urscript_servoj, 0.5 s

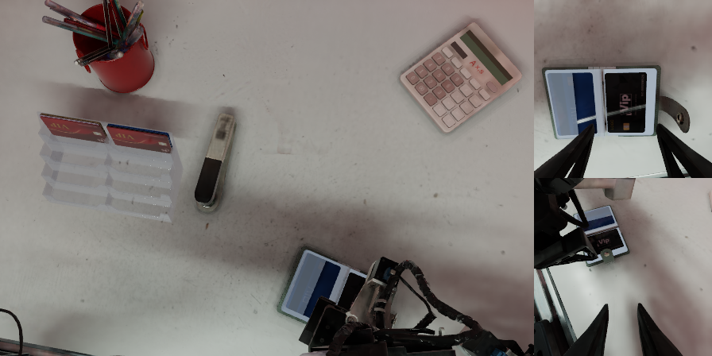R joints -31 51 21 -58 -41 -87, 148 -261 66, 37 55 -75, 84 -55 0, 37. L joints -76 126 95 -52 -15 -60, 157 -114 31, 28 -3 -96, -23 -97 -3, 76. Camera 158 -5 817, 23 6 -97, 18 -98 -1
servoj([-0.5329, 0.8856, 0.3733, -1.0095, -0.7141, -1.5142]) # right
rq_move(151) # right
servoj([-1.3178, 2.2031, 1.6531, -0.9027, -0.2702, -1.0511]) # left
rq_move(41) # left

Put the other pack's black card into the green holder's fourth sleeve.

servoj([-0.5329, 0.8865, 0.3733, -1.0095, -0.7141, -1.5142]) # right
rq_move(147) # right
servoj([-1.3319, 2.1744, 1.5722, -0.7750, -0.2956, -1.0707]) # left
rq_move(43) # left
